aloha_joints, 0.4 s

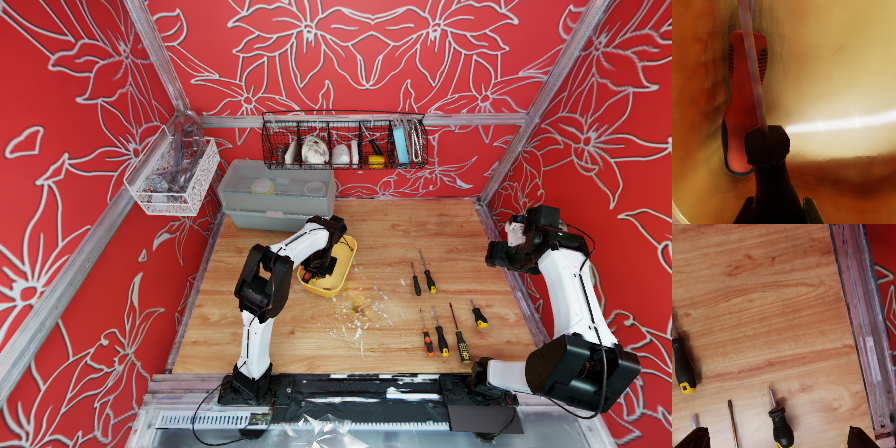R joints -16 77 75 -63 -2 -3, 292 -394 215, 41 -11 -91, -24 -97 1, 70. L joints -29 117 91 -69 -9 -13, 333 154 68, 0 19 -98, -29 -94 -18, 23. Camera -124 78 890, 64 1 -77, 0 -100 -1
[-0.498, 2.044, 1.586, -1.198, -0.162, -0.222, 0.24, -0.278, 1.337, 1.302, -1.106, -0.033, -0.053, 0.75]

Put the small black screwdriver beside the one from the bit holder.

[-0.500, 1.999, 1.690, -1.344, -0.167, -0.222, 0.00, -0.278, 1.337, 1.302, -1.106, -0.033, -0.053, 0.75]
